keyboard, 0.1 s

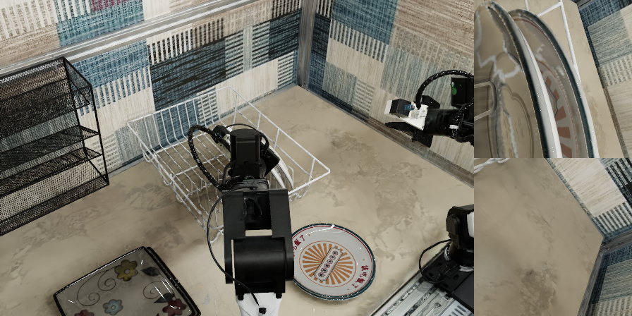R 361 680 909, -65 41 63, 25 -68 69, 22. L 57 743 859, 22 37 90, 62 -77 17, 6. Camera 910, 0 66 75, 100 -1 0

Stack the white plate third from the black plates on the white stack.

L> a5 r11 s3 i1 l2 x6
